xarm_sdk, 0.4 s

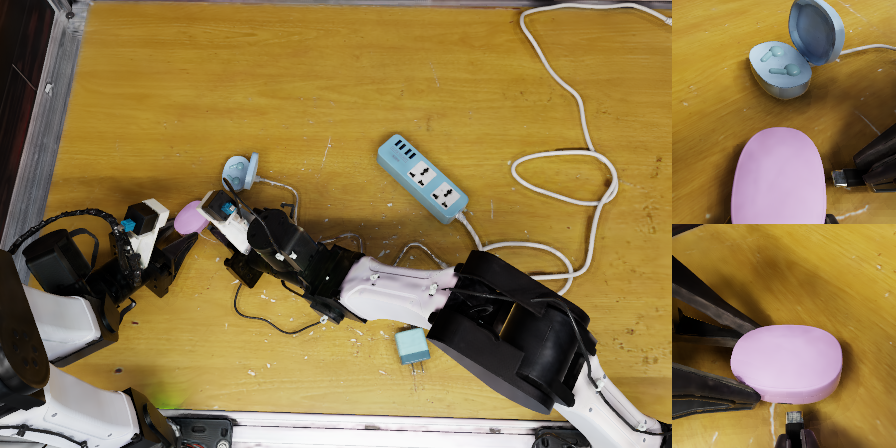R 296 245 26, 40 79 -45, 86 -49 -9, 8. L 298 307 20, 74 -54 -41, -58 -81 1, 37. Camera 49 59 793, 33 2 -95, 3 -100 -1
right.set_servo_cartesian([295.9, 244.8, 25.9, -168.2, -62.3, 49.7])
right.set_gripper_position(68)
left.set_servo_cartesian([297.9, 306.6, 20.1, 178.4, -65.6, -34.3])
left.set_gripper_position(333)

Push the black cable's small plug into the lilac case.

right.set_servo_cartesian([294.3, 244.6, 21.1, -168.7, -61.5, 50.3])
right.set_gripper_position(8)
left.set_gripper_position(271)
